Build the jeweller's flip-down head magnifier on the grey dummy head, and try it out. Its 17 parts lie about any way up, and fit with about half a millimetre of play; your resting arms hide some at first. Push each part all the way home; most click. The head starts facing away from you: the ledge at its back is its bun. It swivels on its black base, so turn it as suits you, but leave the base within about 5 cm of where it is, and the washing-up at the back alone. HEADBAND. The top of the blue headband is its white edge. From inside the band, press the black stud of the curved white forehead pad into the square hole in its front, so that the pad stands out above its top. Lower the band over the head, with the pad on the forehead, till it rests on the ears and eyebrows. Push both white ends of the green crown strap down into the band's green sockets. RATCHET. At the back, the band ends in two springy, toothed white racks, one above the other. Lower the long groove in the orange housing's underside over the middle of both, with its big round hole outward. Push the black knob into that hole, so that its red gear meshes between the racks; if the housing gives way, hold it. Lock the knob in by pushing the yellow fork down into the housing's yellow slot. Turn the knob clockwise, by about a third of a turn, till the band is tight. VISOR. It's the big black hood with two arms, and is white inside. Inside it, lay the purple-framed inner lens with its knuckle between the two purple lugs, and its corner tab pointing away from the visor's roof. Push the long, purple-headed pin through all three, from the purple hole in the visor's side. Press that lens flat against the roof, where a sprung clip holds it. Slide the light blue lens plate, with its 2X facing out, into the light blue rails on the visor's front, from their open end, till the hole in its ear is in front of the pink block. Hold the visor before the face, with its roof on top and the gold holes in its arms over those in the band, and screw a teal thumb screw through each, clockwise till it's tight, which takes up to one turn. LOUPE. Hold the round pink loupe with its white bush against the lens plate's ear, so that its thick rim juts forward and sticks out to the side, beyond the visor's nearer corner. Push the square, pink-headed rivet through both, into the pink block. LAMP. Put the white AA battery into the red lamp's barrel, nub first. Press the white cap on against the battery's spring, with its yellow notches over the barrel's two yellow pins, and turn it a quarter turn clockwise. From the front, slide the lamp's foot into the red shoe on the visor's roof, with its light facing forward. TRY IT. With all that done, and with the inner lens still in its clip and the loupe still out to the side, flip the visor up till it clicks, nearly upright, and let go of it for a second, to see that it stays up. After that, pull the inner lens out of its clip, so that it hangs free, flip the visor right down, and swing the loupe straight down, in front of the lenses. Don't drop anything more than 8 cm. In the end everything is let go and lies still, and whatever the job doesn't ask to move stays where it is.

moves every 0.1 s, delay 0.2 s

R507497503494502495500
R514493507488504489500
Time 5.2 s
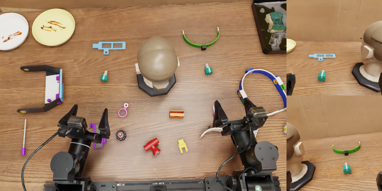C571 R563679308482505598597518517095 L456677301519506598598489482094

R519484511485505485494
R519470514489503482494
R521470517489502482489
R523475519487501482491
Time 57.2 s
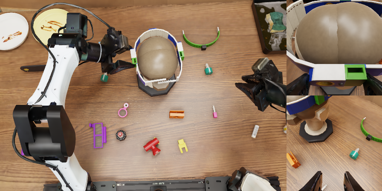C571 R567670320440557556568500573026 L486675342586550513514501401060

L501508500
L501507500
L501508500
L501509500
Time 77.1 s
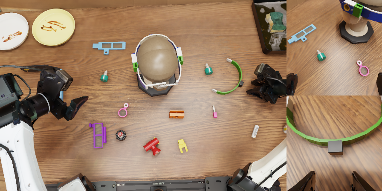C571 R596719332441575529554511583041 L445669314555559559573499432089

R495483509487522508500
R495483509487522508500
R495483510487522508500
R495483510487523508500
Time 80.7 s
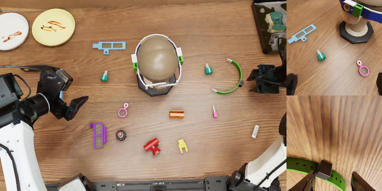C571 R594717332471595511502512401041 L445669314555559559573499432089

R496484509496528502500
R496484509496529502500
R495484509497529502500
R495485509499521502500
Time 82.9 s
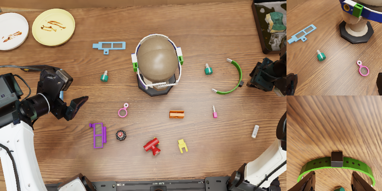C571 R593712336478596514452502412041 L445669314555559559573499432089

R493528490494501501500
R494529489493501501500
R495530488493501501500
R496531488492501501500
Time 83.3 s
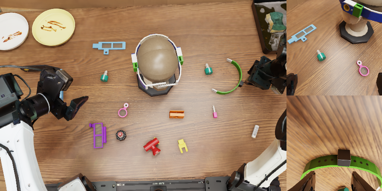C571 R592713338479596517453505412041 L445669314555559559573499432089

R496532487492501501500
R495532487492501501500
R496530486492501501500
R497528486492501501500
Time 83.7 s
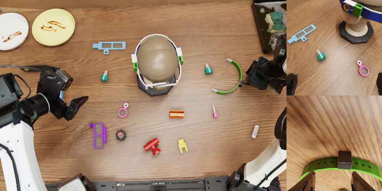C571 R591715339479596518452505412041 L445669314555559559573499432089

R498526486492501501500
R498525486492500501500
R498525486492500501500
R498525486492500501500
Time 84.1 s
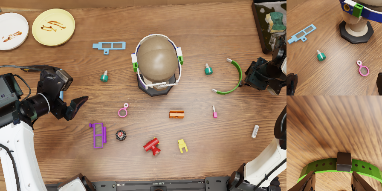C571 R590716339479596518452505412041 L445669314555559559573499432089

R499520488493500501500
R501511494496500500500
R502503498
R501501499
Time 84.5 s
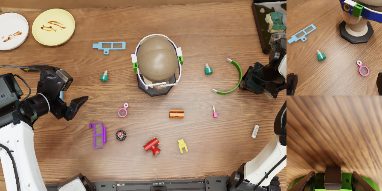C571 R589721335477597511452499412041 L445669314555559559573499432089

hold
hold
hold
R500501499500500500460
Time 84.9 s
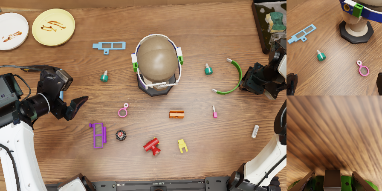C571 R590722335478597511452499412041 L445669314555559559573499432089

R500500499500500500460
R500500500500500500484
R500500500500500500484
R500500500500500500484
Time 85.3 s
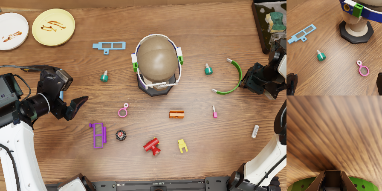C571 R590722335478597511452499412018 L445669314555559559573499432089

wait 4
R499482504502497499490
R498463509503495497490
R496456522507489493490
R496452540515483489490
R493453545518479487490
R492455541516478487490
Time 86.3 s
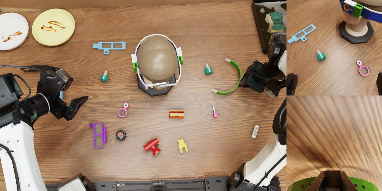C571 R588717336479597508457498410018 L445669314555559559573499432089

R490456537516478486490
R490457537516478485490
R487458534515478485490
R486456534515478484490
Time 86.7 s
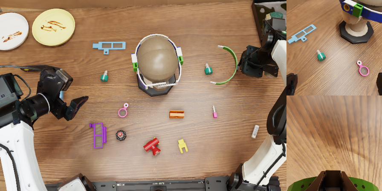C571 R584709347487598516479513403018 L445669314555559559573499432089

R485456532515479484490
R484456530515479484490
R483455529515480483490
R481452529516480483490
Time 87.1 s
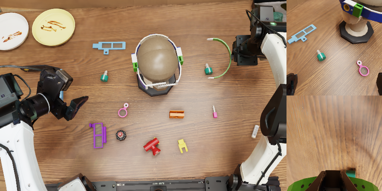C571 R578701355496597525503525403018 L445669314555559559573499432089

R479450529517480483490
R478448528518480483490
R477446526518480483490
R476443523518481483490
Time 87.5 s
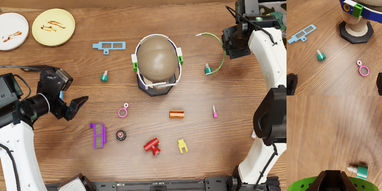C571 R570695362503594534528532409018 L445669314555559559573499432089

R474439521519481483490
R472436519520481483490
R471433516521482483490
R470430514522482483490
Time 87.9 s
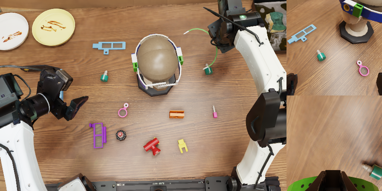C571 R560688368508589545552535422018 L445669314555559559573499432089

R469428510522483483490
R468427508522483483490
R467427504522484483490
R467426501522484484490
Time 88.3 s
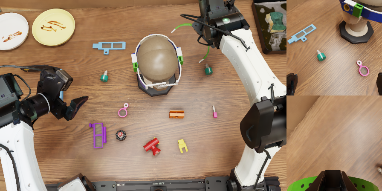C571 R548679371511580559572534440018 L445669314555559559573499432089

R467426495522485484490
R467427491522485484490
R467430485522485484490
R468436480521486484490
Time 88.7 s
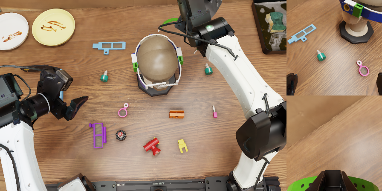C571 R534666372510567573587530461018 L445669314555559559573499432089

R472447475518487484490
R475454473516489485490
R483461476513492487490
R485463472514491489490
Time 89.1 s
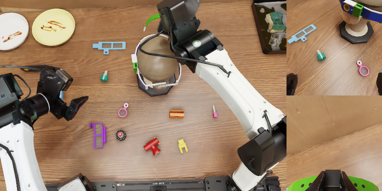C571 R521654368504553585595524480018 L445669314555559559573499432089

R485465468515490489490
R488467468514491491490
R490473464513491491490
R494481462513491492490
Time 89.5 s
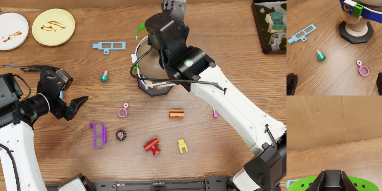C571 R511649360498541591599512497017 L445669314555559559573499432089

R495487461512490492490
R499485472509493494490
R503490482506496496490
R505494488506498499490
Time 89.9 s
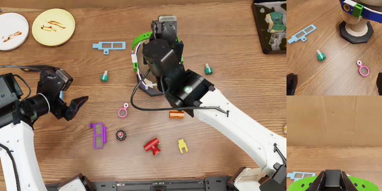C571 R507649349490532594599504509017 L445669314555559559573499432089

R504498488505498500490
R504496488505498500490
R503491490505498501490
R503488491505498502490
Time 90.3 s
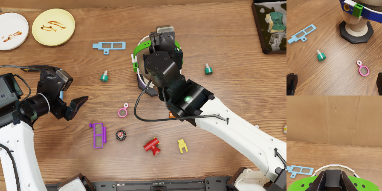C571 R507654346488530595599499513017 L445669314555559559573499432089

R503486492505499503490
R503487492505498503490
R502487492505498503490
R502489492504498502490
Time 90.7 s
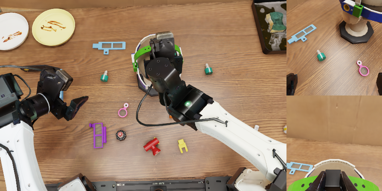C571 R507657344487529595599498514017 L445669314555559559573499432089

R501488493503498501490
R501488494503499501490
R501488494
R501488494
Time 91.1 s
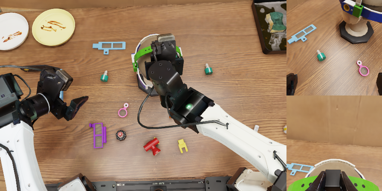C571 R507657343487528595599499514017 L445669314555559559573499432089

R501488495
R501488495
R501488496
R501489497
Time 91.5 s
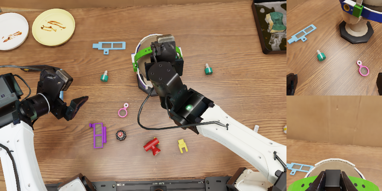C571 R507657343487527595599498514018 L445669314555559559573499432089

R500492499
R500497500
hold
hold
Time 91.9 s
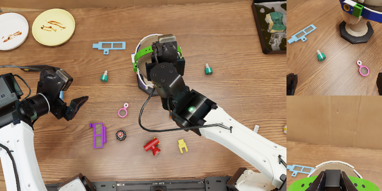C571 R508654342486525596599499515018 L445669314555559559573499432089

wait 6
R500501501499500500490
R500504501499500499490
R499506501
R500508501
R500508501
R500509500
R500509500
R500509500
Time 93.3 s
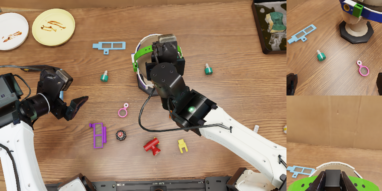C571 R507654342485525596599500515018 L445669314555559559573499432089

R500509500
R500509500
R500507500
R500505501
R499504501
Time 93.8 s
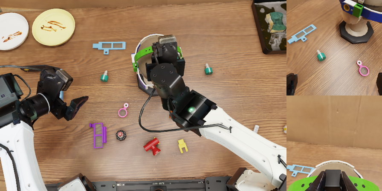C571 R508655342486525596599499515018 L445669314555559559573499432089

R499504501
R499504501
R499504501
R499503501
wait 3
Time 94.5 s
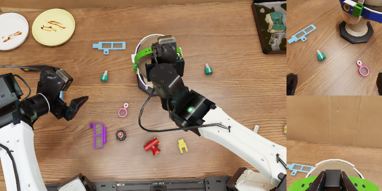C571 R507656342486526596599499515018 L445669314555559559573499432089

hold
R500502500
R501504499499501499490
R501505499
R500506499
R501505499
R501504499
R501503499
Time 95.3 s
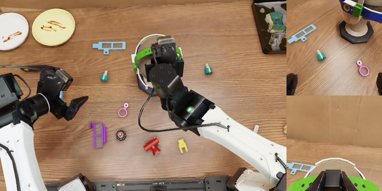C571 R507657342486527595599498515018 L445669314555559559573499432089

R501503499
R501503499
R501503500
R501503500
R501502500
hold
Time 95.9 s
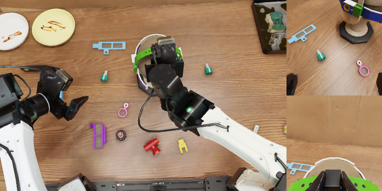C571 R507657342487527595599498514018 L445669314555559559573499432089

hold
R500501499501499501490
hold
R500504499
R500507500
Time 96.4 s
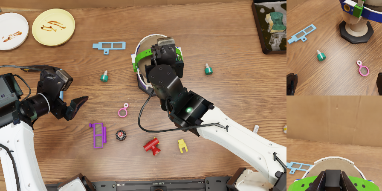C571 R508658342487526596599498514018 L445669314555559559573499432089

R500511500
R500514500
R499517499498499498490
R499518499496498497490
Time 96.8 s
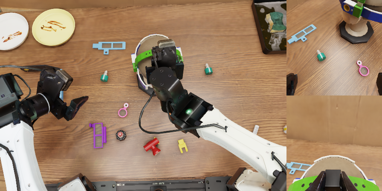C571 R508660342486525596599499514018 L445669314555559559573499432089

R499518499496498496490
R499518499496498497490
R499521498495498496490
R499523498494498495490
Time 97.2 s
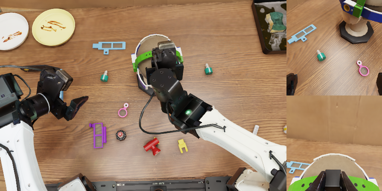C571 R508661342486525596599499514018 L445669314555559559573499432089

R499525498494498495490
R499526498494497495490
R499527497493497494490
R499528497493497494490
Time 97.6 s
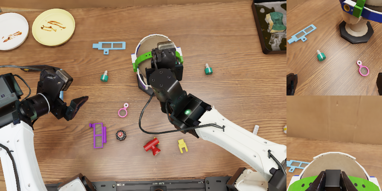C571 R508662342486526596599499514018 L445669314555559559573499432089

R499526497494497495490
R499526497494497495490
R499527497494497494490
R500527497494498494490
R500527497494497494490
R499528497493497494490
R499528497493497494490
R499526497494497494490
R499511499497499497490
R500497500500500501490
R499497500500499500531
R499499499499499500531
R499497500500499500522
R498495501
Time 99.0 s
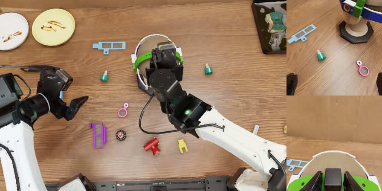C571 R508663342487527595599498514036 L445669314555559559573499432089

R498494501
R498495501
R499493496
R500492491
R501491486
R503489485
R506488486502501502500
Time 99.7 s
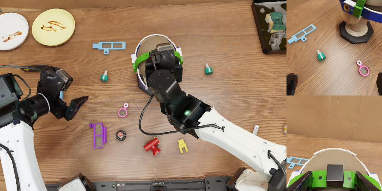C571 R507664341486528595599497515047 L445669314555559559573499432089

R507489488502502502500
R507491489501503502500
R507492489501503502500
R508491490502503503500
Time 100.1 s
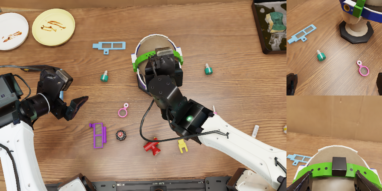C571 R507662336485528595598497517047 L445669314555559559573499432089

R508491492502502503500
R507492495502502502500
R506493497501502502500
R506494497
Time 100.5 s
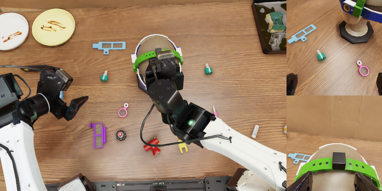C571 R507661334485528595599497517047 L445669314555559559573499432089

R506494497501502502500
R505492498502502502500
R504494498
R503497499
